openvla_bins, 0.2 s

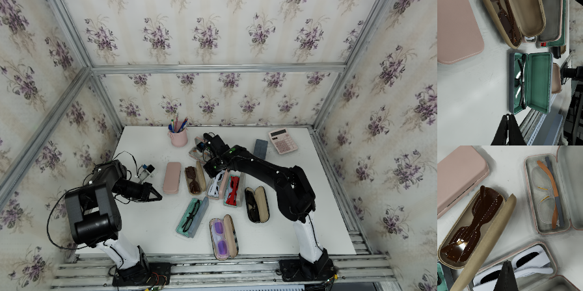R -42 104 943, -40 28 87, 68 -55 48, 0. L -242 212 845, 74 40 54, 65 -26 -71, 0. Camera 888, 1 -64 -77

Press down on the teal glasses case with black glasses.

128 128 128 128 128 128 0 128 128 128 128 127 128 0
